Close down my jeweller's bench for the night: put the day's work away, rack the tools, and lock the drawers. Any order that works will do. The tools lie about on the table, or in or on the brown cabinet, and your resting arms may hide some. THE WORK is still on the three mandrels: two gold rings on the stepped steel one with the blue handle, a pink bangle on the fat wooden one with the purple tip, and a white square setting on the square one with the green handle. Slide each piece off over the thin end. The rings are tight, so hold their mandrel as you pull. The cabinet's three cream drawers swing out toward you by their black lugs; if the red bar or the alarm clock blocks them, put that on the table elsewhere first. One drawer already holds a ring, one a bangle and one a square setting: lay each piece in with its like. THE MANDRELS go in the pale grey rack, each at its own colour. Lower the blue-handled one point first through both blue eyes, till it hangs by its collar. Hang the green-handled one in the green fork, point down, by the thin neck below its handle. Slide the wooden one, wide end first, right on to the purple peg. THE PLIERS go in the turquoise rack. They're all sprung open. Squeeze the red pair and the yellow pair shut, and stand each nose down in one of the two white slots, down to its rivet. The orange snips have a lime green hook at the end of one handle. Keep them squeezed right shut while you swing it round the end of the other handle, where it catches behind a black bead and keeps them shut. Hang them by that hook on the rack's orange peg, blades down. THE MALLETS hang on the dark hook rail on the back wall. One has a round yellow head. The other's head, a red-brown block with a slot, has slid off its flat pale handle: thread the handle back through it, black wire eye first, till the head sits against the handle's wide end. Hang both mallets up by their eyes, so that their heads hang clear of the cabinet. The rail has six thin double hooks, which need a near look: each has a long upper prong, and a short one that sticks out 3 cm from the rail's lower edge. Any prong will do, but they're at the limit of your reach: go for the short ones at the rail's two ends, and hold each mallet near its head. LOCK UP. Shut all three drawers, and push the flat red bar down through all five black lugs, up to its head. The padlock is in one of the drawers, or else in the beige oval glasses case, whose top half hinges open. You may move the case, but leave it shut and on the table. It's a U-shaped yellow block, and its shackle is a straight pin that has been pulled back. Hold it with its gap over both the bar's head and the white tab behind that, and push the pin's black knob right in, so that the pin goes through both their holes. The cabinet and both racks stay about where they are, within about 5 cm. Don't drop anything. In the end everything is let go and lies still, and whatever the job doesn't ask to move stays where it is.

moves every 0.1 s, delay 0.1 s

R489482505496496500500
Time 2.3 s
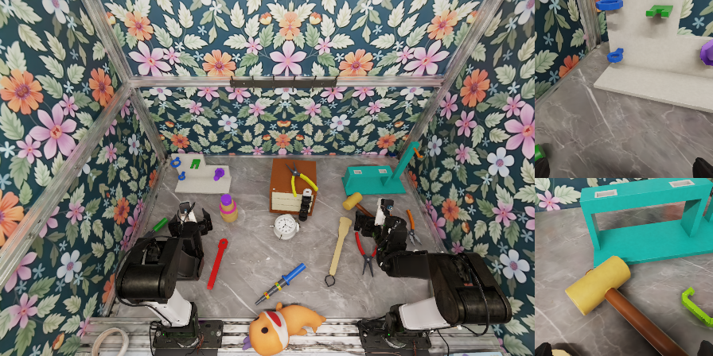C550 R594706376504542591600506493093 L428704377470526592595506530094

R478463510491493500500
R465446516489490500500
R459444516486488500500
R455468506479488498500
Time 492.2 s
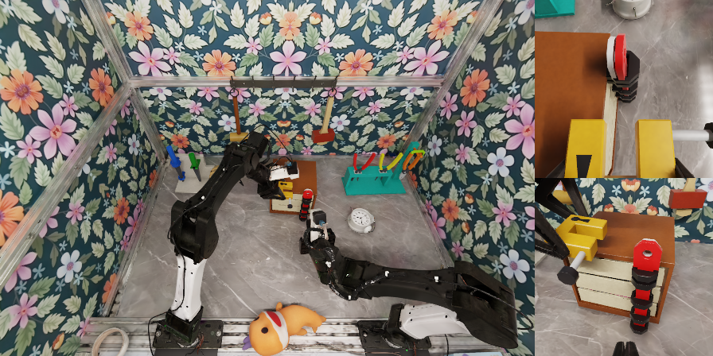C550 R531682354484527595599499517000 L514680381565576499493504400062

L515510504496504493490
L515507503497504494490
L517506503497503494490
L518507503497503495490
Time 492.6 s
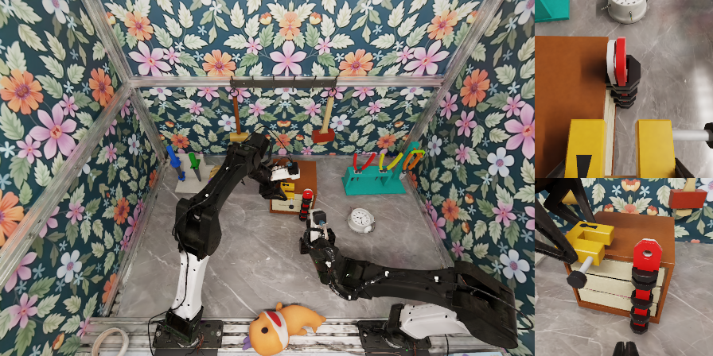C550 R531682354484527595599499517000 L516681382566575497492503400062

L519508502497503495490
L521508501497503495490
L520508501497502495490
L517507502497502495490
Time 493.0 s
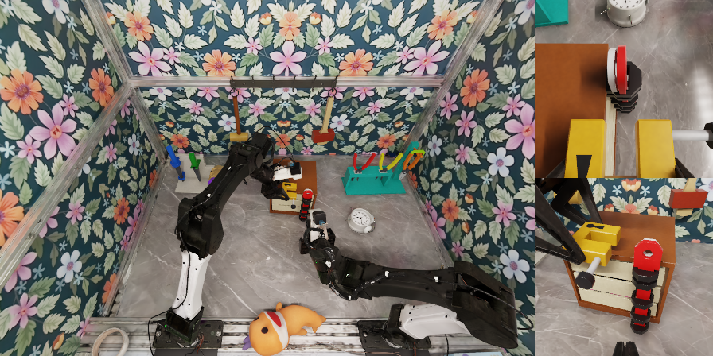C550 R531682354484527595599499517000 L518681381566575495490502401062

L514506504497501495490
L512507505497501496490
L512507505497501496490
L511507504497501496490
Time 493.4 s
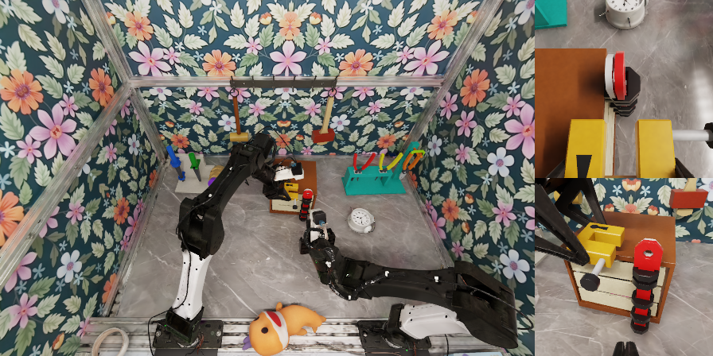C550 R531682354484527595599499517000 L519681382567574495490503401062

L509507501497501496490
L507503500498501497490
L504499500
L502500500
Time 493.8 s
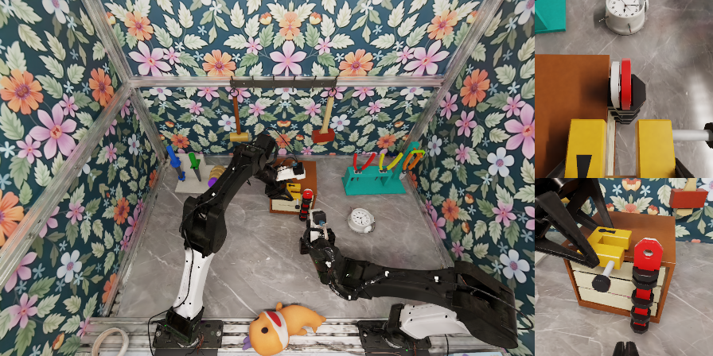C550 R531682354484527595599499517000 L521683382569572493489500401062

hold
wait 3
L504500500
L508500500
L511500499
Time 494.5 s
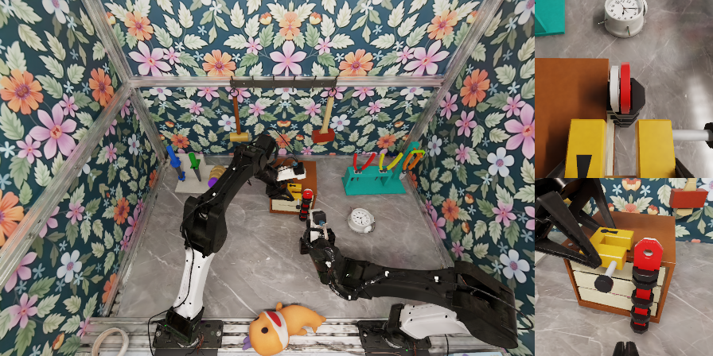C550 R531682354484527595599499517000 L522683382570571492489500401062

L513500499
L511501500
L510501501
L507501502
